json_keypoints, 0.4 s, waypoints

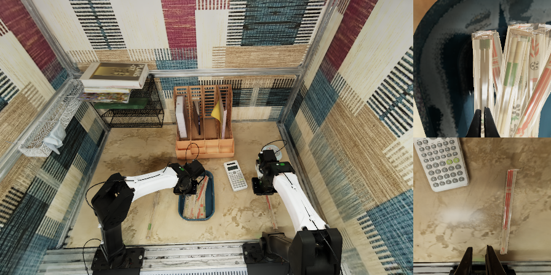R 218 -297 127, 14 0 -99, 0 -100 0, 18. L 264 31 43, 17 -2 -99, -11 -99 0, 3. Camera -112 -59 915, 63 -1 -77, -3 -100 -1
{"right": {"points": [201.5, -297.6, 246.1, 217.9, -278.6, 127.2, 218.0, -316.3, 127.2]}, "left": {"points": [243.7, 33.0, 161.3, 262.7, 19.4, 43.0, 265.2, 42.6, 43.1]}}

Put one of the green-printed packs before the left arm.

{"right": {"points": [200.4, -297.2, 245.4, 217.5, -278.0, 126.7, 217.7, -315.7, 126.6]}, "left": {"points": [243.4, 31.6, 155.1, 261.7, 18.6, 36.6, 264.3, 41.2, 36.7]}}
